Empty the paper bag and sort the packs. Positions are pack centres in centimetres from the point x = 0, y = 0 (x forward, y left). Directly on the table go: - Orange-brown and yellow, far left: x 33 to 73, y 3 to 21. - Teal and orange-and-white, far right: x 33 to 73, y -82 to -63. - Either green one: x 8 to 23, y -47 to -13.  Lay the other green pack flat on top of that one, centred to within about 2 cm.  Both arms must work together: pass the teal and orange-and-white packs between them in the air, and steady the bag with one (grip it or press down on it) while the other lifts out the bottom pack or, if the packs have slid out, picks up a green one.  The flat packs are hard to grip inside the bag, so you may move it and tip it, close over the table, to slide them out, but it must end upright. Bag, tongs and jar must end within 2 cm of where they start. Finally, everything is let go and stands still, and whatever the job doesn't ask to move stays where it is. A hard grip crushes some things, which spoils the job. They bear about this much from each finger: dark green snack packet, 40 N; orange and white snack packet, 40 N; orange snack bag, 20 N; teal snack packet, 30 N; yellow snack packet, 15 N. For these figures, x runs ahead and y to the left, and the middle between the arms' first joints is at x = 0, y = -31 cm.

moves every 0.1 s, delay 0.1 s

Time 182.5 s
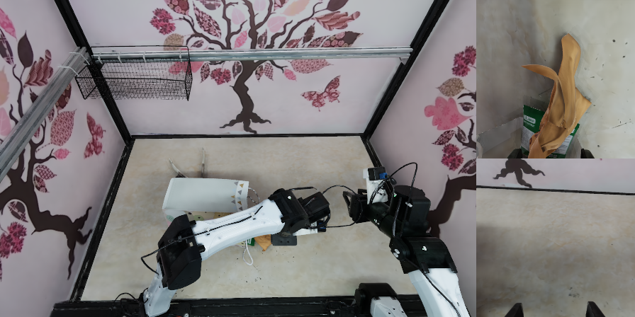C550 R583657349480548585598507520045 L533683333503595532499532405041

L501502501
L500502501
L500502501501500501507
L500502501
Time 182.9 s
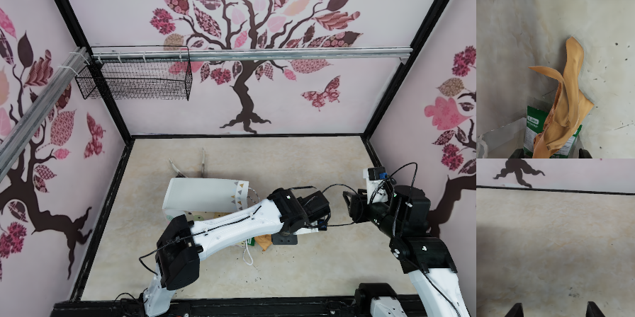C550 R583657349480548585598507520045 L533682333504594533500533406038

L500502500
L500503500500500501507
L500503500
L500503500
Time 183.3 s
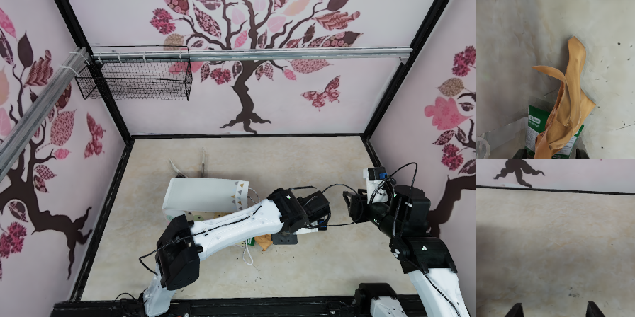C550 R583657349480548585598507520045 L533682333504594534500534406034

L500503500499500501514
L500503500
L500502499499500501495
L500503499499500501495
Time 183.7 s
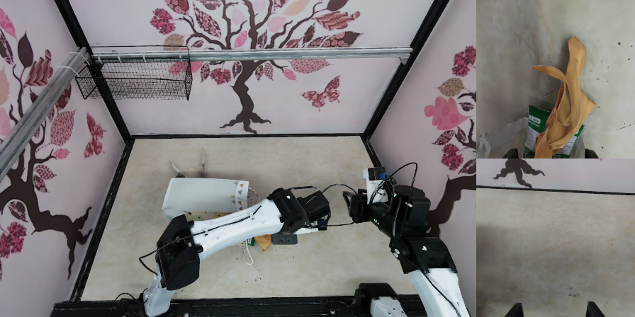C550 R583657349480548585598507520045 L533682333504594534500534406044

L500503499499500501495
L500502499499500501495
L500501499499500500495
hold
